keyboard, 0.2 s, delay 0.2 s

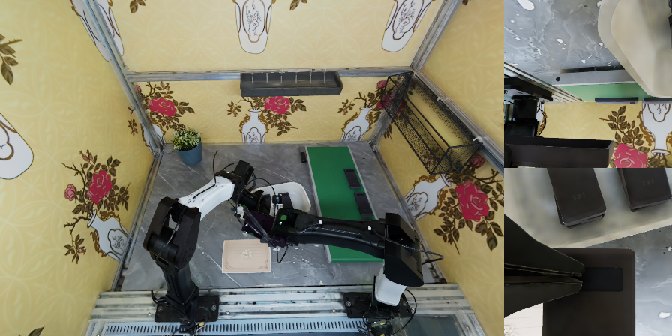R 69 741 334, 4 87 49, 100 -1 -5, 47. L 54 729 383, 73 65 -21, 26 1 97, 3. Camera 871, -1 77 64, 100 2 0

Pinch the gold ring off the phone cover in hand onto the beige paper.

R> d18 f2 w15 e1 l1 x44 L> a12 f2 j1 x3
